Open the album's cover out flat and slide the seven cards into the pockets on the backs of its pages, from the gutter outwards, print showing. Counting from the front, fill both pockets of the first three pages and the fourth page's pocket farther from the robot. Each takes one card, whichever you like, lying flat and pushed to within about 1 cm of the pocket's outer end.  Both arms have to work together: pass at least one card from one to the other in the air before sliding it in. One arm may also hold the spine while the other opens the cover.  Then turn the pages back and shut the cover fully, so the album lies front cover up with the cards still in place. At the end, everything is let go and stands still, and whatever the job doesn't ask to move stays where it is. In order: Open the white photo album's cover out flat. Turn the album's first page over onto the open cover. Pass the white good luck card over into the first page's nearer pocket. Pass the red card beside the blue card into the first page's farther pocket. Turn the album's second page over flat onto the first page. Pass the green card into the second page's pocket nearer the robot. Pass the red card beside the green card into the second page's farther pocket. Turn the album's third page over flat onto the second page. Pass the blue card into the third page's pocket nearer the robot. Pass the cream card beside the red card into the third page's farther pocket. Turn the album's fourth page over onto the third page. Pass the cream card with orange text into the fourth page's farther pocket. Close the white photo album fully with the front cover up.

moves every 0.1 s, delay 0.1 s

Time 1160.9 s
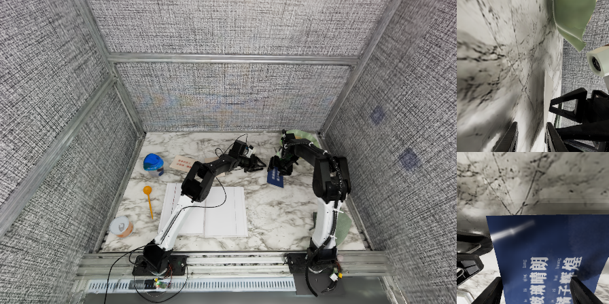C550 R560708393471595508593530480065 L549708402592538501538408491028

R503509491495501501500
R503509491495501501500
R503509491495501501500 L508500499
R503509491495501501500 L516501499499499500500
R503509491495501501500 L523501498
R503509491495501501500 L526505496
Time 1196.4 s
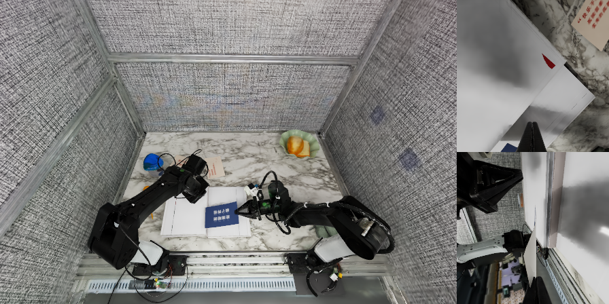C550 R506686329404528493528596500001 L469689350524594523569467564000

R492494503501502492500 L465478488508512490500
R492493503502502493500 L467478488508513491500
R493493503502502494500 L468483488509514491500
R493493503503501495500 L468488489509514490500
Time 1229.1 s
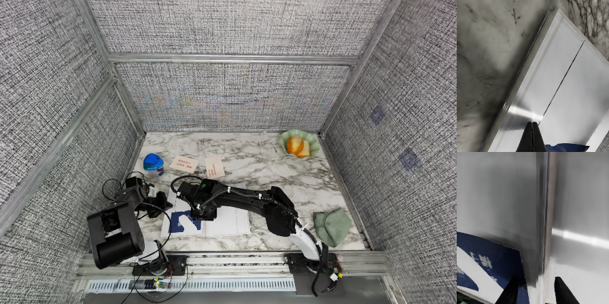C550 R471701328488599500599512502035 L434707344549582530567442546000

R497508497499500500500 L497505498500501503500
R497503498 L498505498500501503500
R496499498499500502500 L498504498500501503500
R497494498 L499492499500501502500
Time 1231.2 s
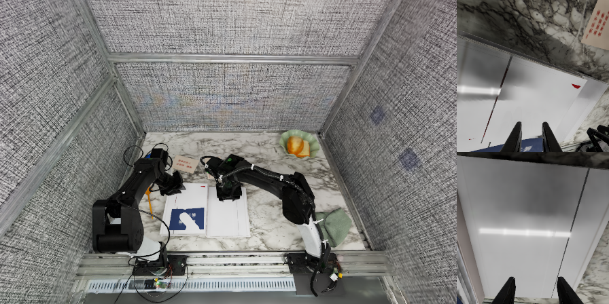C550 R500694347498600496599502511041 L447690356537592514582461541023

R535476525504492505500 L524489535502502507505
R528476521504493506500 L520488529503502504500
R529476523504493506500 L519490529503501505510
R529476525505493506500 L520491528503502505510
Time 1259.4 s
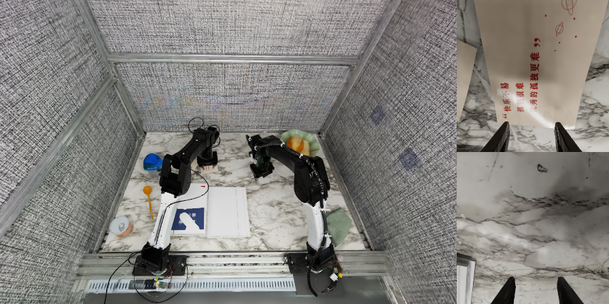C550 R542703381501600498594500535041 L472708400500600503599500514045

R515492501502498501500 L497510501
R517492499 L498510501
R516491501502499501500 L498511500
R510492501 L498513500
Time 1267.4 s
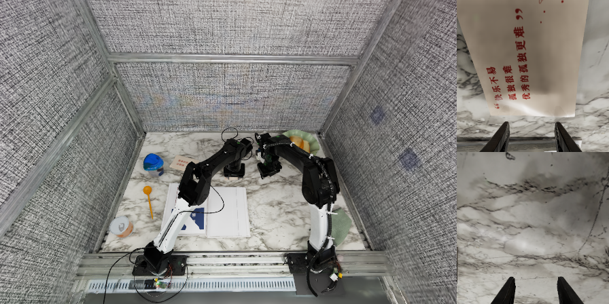C550 R547701381500600500593500537041 L502709384498600502600502499045

L455492521502484498500
L460493520502485498500
R487502504501498500500 L461495518501485498500
R473504507502496501500 L461497517501485499500
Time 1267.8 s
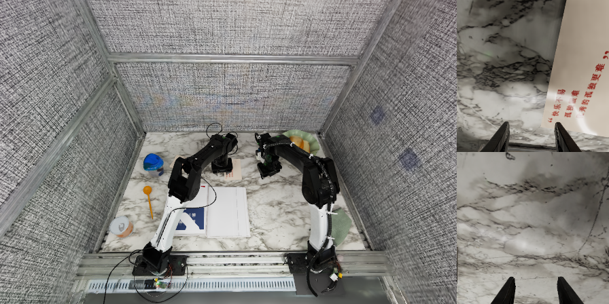C550 R547701381500600500593500537041 L489707390499600503599501514045

R463505510502495501500 L460498515500485499500
R455509512502494501500 L458497515500485499500
R454516510501494500500 L458495516500485499500
R458518508500495500500 L459495516500485499500
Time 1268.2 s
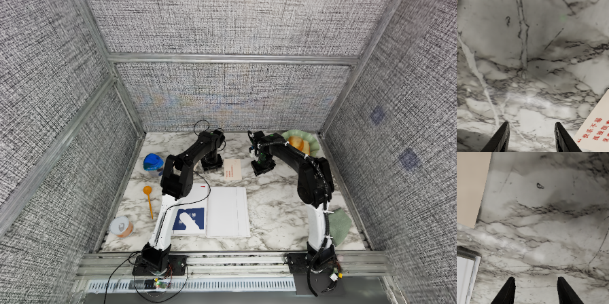C550 R536699385498600505591500543041 L474708395499600501595500531045

R458517509500495500500 L458495515500485499500
R457516510500495500500 L458495515500485500500
R458516509500495500500 L459495515500485500500
R458517505499495499500 L458496516500485500500
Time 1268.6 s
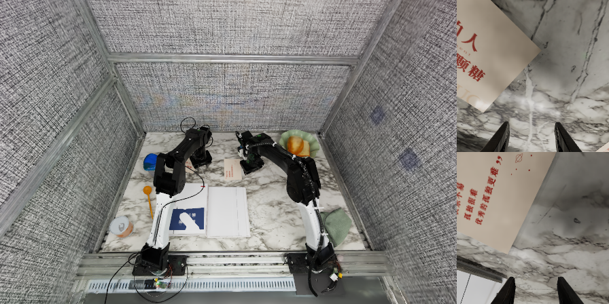C550 R524701388495600508588500547041 L462707399499600501590500544045

R461518503499495498500 L460499514499485500500
R465518503499496498500 L462504511497486500500
R474517500498497498500 L471509507496489500500
R486521498497499497500 L483519501494494500500
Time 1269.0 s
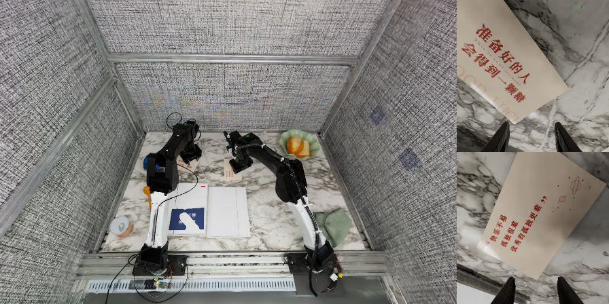C550 R511702391493599510585501553041 L450703405500600505582497558045

R495525497497500497500 L493526497494497501500
R498528496497500497500 L499528497495499501500
R498531496497500497500 L500529498496499501500
R497527497498500497500 L499526498496500501500
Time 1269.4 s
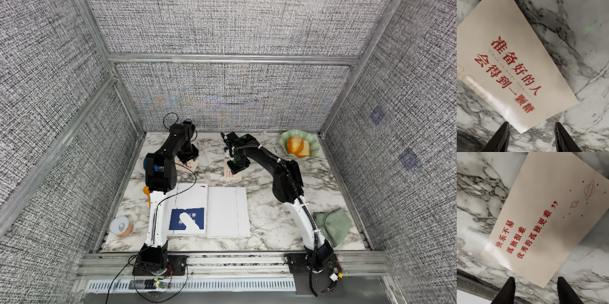C550 R510705391493599509585501553041 L447705405500600504579498561045

R496524499 L499525499496500500500
R496525499 L499525499497500500500
R497524498 L499524498496500501500
R498524497497500497500 L499525496495500501500
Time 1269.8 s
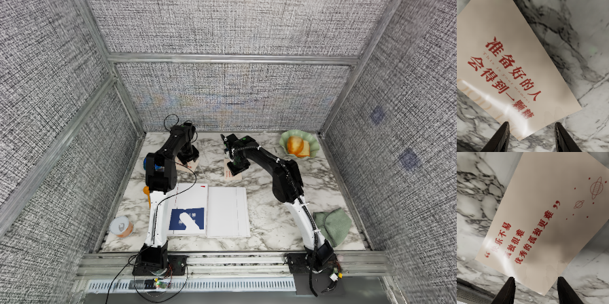C550 R510708391494599509585501553041 L447708405500600504579498561045

R498524496497500497500 L499523496495500501500
R498524496497500497500 L498523496495500501500
R499525495496500497500 L499524495494500501500
R499526495496500496500 L499525494494500501500
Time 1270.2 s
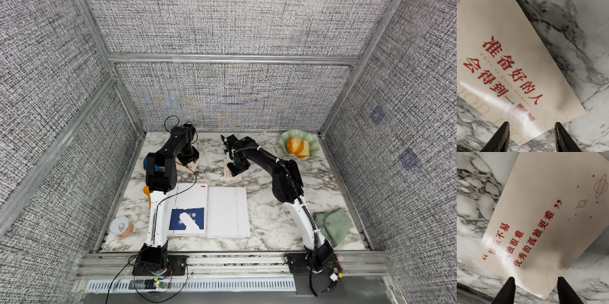C550 R510709390494599508585501553041 L447710405500600503579498561045

R499525495496500496500 L499523494494500501500
R499523495496500496500 L498520495495500501500
R499520495497500497500 L499519495495500501500
R498517496498500497500 L499519495495500501500
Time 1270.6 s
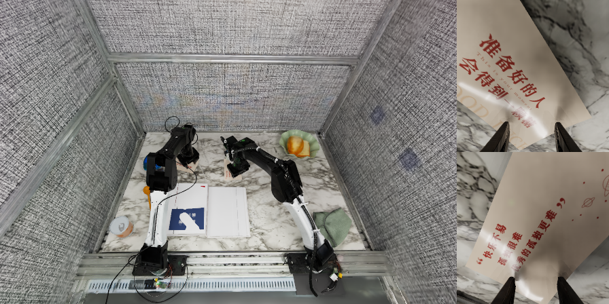C550 R510711390495600507585501553041 L447711405500600502579499561045

R498517496498500497500 L499519495495500501500
R498516496498500498500 L498518495495500501500
R499512497 L499516496496500501500
R499511497 L499511497
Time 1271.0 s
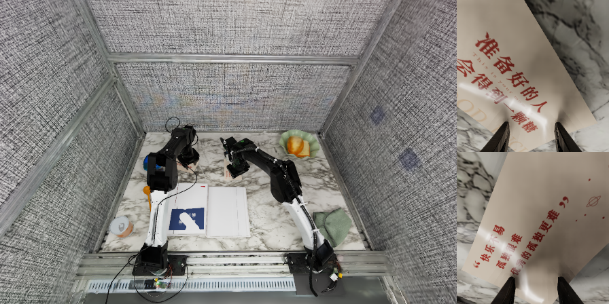C550 R510712390496600507585500553041 L447712405500600501579500561045

R499511498 L499511497
R499511498 L498511497
R499510498 L499511497
R499510498 L499511497
R499510498 L499511497
R499510498 L499510497
R499510498 L499511497
R499510498 L499511497
R499510498 L499511497
R499510498 L499511497
R502510498 L503510497498502501500
R506510498 L506511497498505501500
R510511498498500499500 L509511496498507501500
R514511498497501499500 L513511496498509501500
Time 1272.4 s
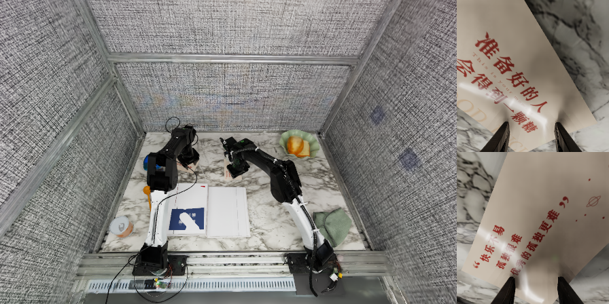C550 R510712390496600507585500553041 L447712405500600500579500561045

R520511499497501498500 L518511496498513501500
R524511497496501498500 L523511495498515500500
R530511496495502497500 L528511494498517500500
R537511497495502497500 L531511493497519500500
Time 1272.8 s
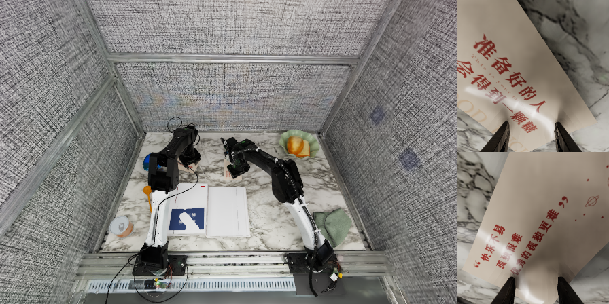C550 R510712390494599509585501553041 L449712405497600502584501554045

R546511495494503495500 L535511491497521499500
R552511493493504494500 L537511489497523499500
R555512490492504494500 L539511487497524499500
R556512486492503494500 L541511485496526499500
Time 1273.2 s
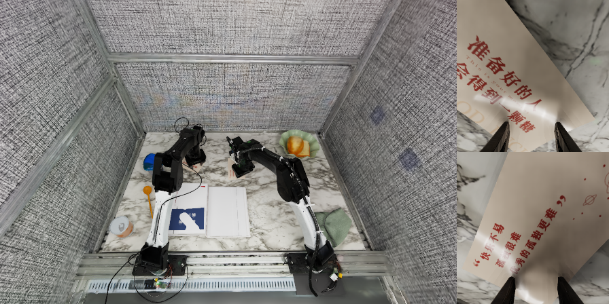C550 R518712391493599509587502550041 L457712405497600504592502538045

R557512482491503493500 L545511482496528499500
R557512479491503493500 L547511480496529499500
R556512477490503493500 L548511479496530499500
R557512474490503493500 L548512477496531499500
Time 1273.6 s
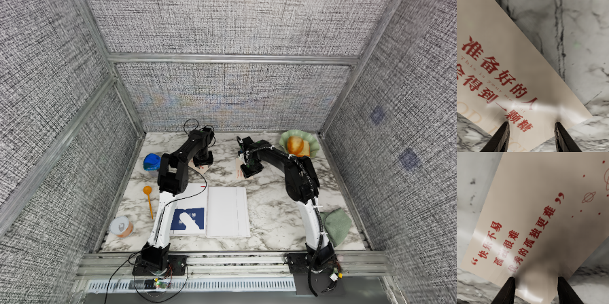C550 R528712390494599509588501547041 L467712403497600506598502518045

R555512472490503493500 L547512475495531499500
R554512470490502494500 L547512474495531499500
R550512469490502494500 L547512472495531499500
R548512468489502494500 L546512471495531499500
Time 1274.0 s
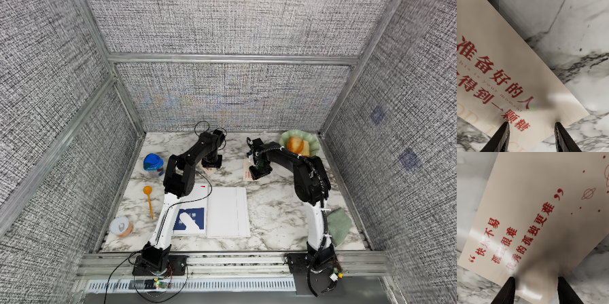C550 R539712387494600508590501545041 L479712400498600508600503492045

R544511468489502493500 L545512470495530499500
R542511467489501493500 L543512470495529499500
R540511467489501493500 L541512470495527499500
R538511467489501493500 L539512470494526498500
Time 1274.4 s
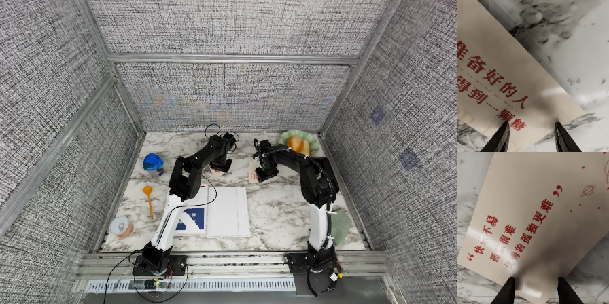C550 R546712384495600508590502543041 L490712396499600509594504467045

R536511468489501494500 L536512471494524498500
R534511468489501494500 L533512472494522498500
R531511469489501493500 L528511475495519499500
R500500500500500500500 L500500500500500500500
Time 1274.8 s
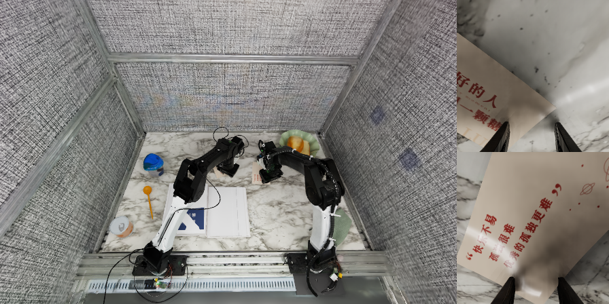C550 R550712382495600508591502542041 L498712392500600509587504450045

R500500500 L500500500500500500500
hold
R504501499 L502501499
R504501499
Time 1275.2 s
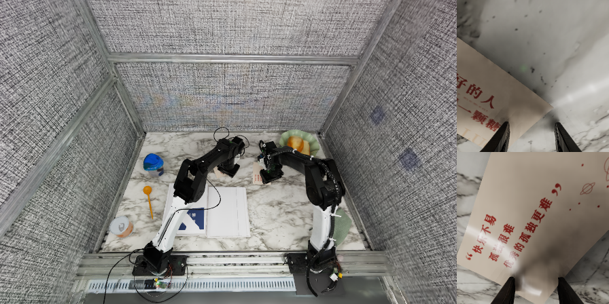C550 R551712381495600507591502542041 L498712392500600509586505449045

R504493499 L501493499
R504485499 L500485499
R503477499 L500478499
R502469500 L500471500
R502465502 L502468501
R502463503 L503468502
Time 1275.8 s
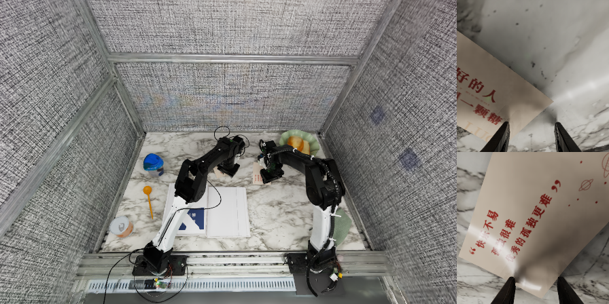C550 R551710381495600505591502541041 L498710391499600507586505449045

R502467502 L502474500
R502469502503500501500 L501478500
R502472502504500501500 L501483500
R502474504504500501500 L502484502
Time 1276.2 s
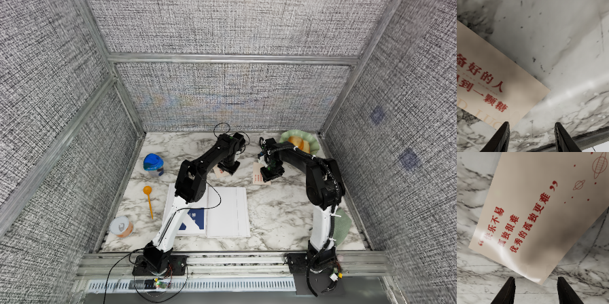C550 R551707381496600503591502541041 L498706391498600507586505449045

R500476507505503501500 L510484507502496491500
R499476511505505501500 L517484512502493483500
R498479513504507501506 L523483515502490477495
R497482513503508500506 L525481519502488474495
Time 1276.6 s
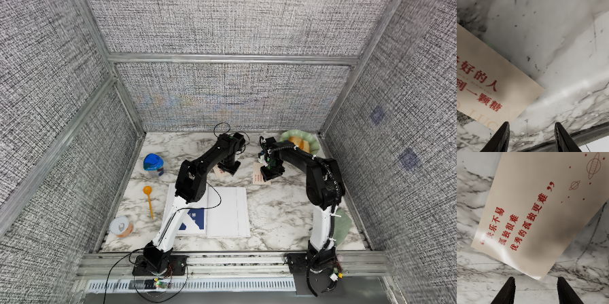C550 R551705382496600504592502539043 L501706391506600504588497452044

R497487511502509500508 L524479520501488472495
R497489508501509499505 L526475520502489471500
R497488508501509499508 L527473519501490471500
R496486510502508500506 L527468519502491471500
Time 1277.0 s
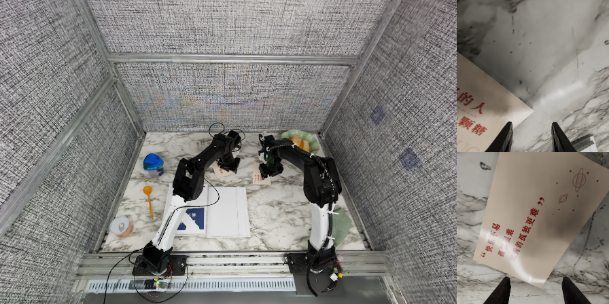C550 R550706384497600503595502532051 L505708394523597502591479463039

R496486510502509500508 L527461521502491470494
R496486509502509500505 L525462520502492470494
R496487509501509499507 L523459520501493470494
R495487509501508499505 L522458520501494471500
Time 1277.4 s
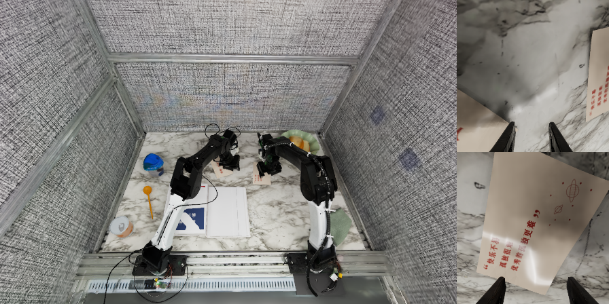C550 R549706387498600503597501524060 L510709397543590501587458474033

R495487509501508499508 L521456519501495471500
R496487509501509499506 L519460517500495471500
R497487508501509499508 L516464515499496472500
R497487509501509499505 L514464514499497472500
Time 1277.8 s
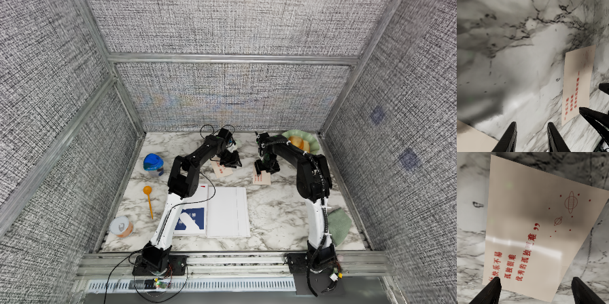C550 R547707390500600501599500516070 L513706401562579501578439484031

R497487508501509499508 L513462515499498472500
R496486508501509499505 L511464514499499473500
R496486507501509499508 L509466512498500473500
R496486507501508499505 L507472510497501474500
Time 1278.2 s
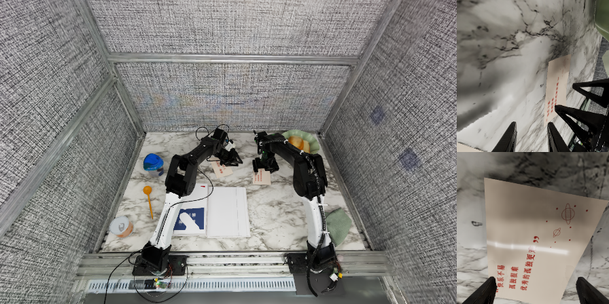C550 R546708393501600500600499506080 L515703404578562499562422493031

R497487507501508499508 L504476507496503475500
R497487508501509499505 L501478506496503475500
R498487507501508499508 L501481504498503481500
R498486506501507499505 L502483503501503486500
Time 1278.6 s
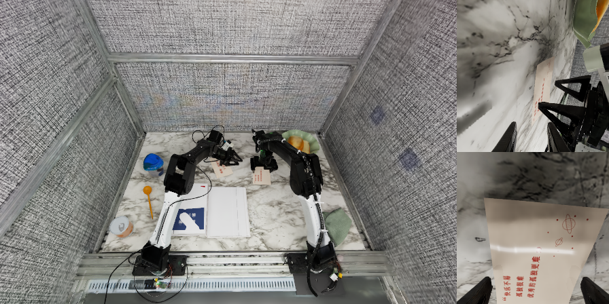C550 R544709395501600499600499500088 L515703405587549496549413501031

R499486504501506499500 L504483504504503490500
R499485503501504499500 L505484503505503492500
R500485502501503499500 L503487502505502493500
R500485501 L503489502505502494500
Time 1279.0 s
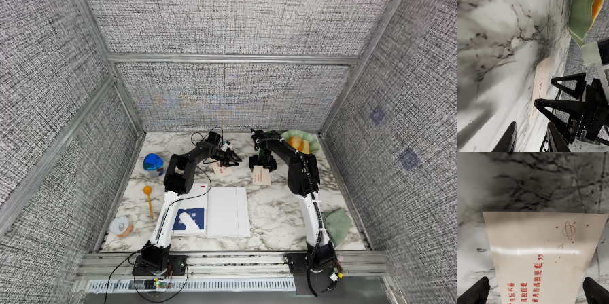C550 R544710396502600498600498494091 L515704406590544494544410502031

R500484500 L502490502505502494500
R500484500 L503485504506502494500
R500484501 L503483503506502494500
R500486502 L502482503505502495500
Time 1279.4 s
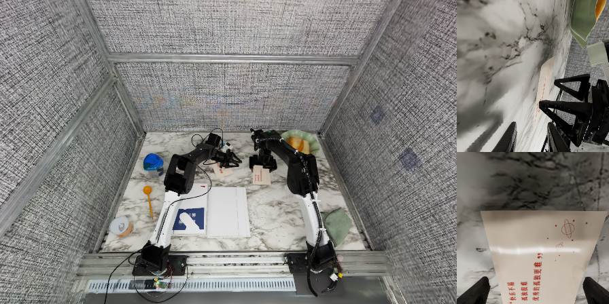C550 R544709396503600497600497493091 L515706405590543494544410502031

R500488502 L502482503505502495500
R500490501 L502482502505502495500
R500491501 L502482502505502495500
R500491502 L502483503505502495500
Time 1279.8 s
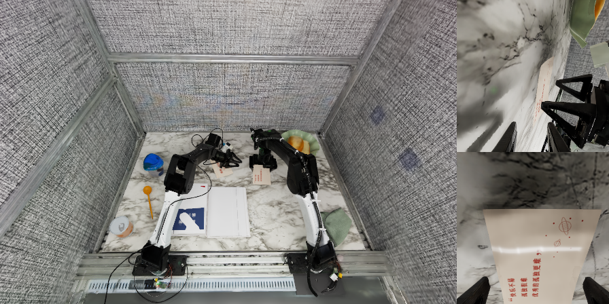C550 R544708396504600497600496493091 L516706405590542494543410502031

R499492502 L501485502504501496500
R499492502 L500487502503501498500
R499494502 L500489502
R500497501 L499490502
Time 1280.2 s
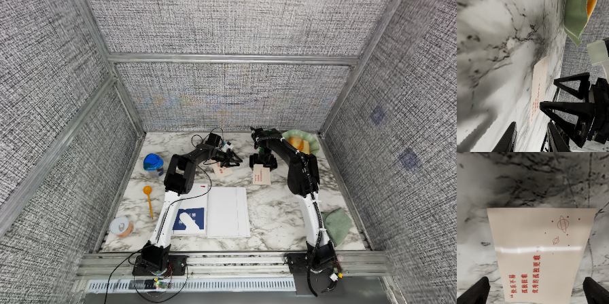C550 R544706396503600499600497493091 L516705406592540494540408500031

L499490502
L500490502
L500491502
L501491502
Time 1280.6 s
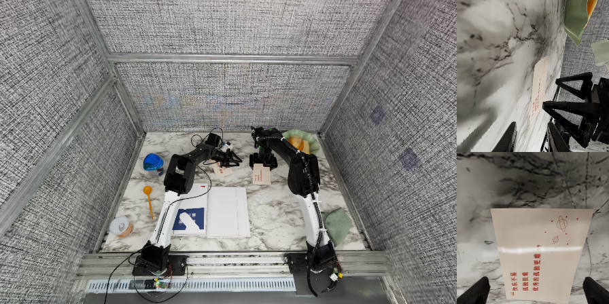C550 R544706397503600499600497493091 L516705405591540494540408500031

L501491502
L501494502
L501498501
hold
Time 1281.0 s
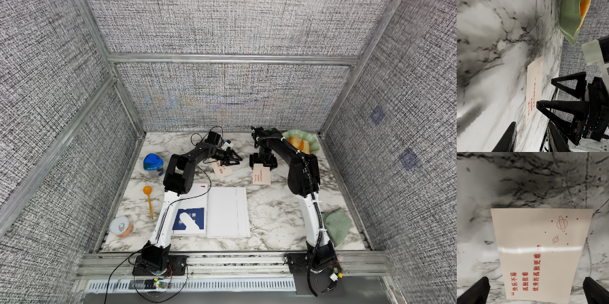C550 R544706397503600499600497493091 L516702406592539494539408498031

L500503499
L500503499
L500503499
L500503499
L500503499
L500503499
L500503499
L500503499
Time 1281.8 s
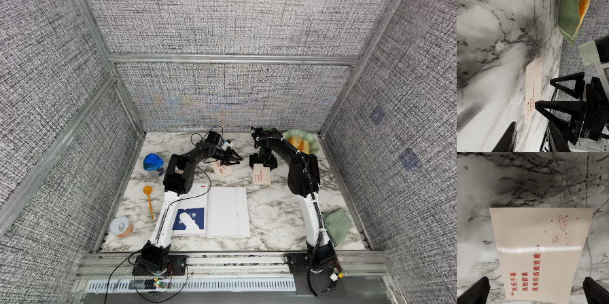C550 R544706396503600499600497493091 L516701406592539494539408497031

L500503499
R499505498500501501500 L500503499
R497508496501502501500 L500503499
R497511497 L500503498
R496510501 L500502499500501500500
R495509504502501502500 L501501499
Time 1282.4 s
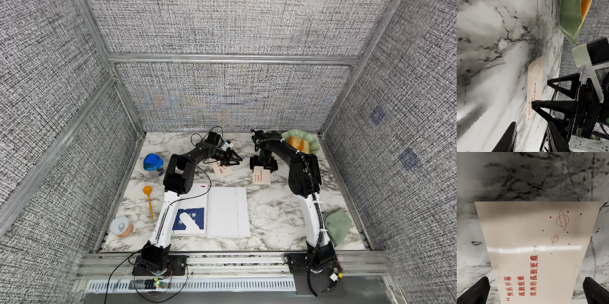C550 R545710395503600498600496492091 L516703406592540494540408499031

R495509503
R495509503 L501500499
R496510502 L501500499501502500500
R496508501
